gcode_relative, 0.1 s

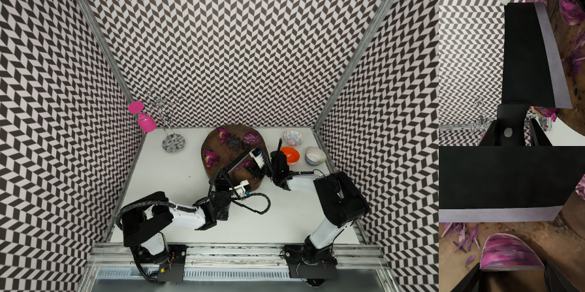R 391 -97 90, 59 62 -52, 72 -69 0, 59. L 287 42 190, 99 -7 -7, -7 1 -100, 31. Camera -112 46 882, 62 2 -78, 1 -100 -2

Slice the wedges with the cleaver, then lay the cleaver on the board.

T1 G91 G1 X-0.9 Y2.3 Z-0.2 A-0.2 B0.0 C-0.4 S52.5
T2 G91 G1 X0.0 Y0.0 Z0.0 A0.0 B0.0 C0.0 S0.0
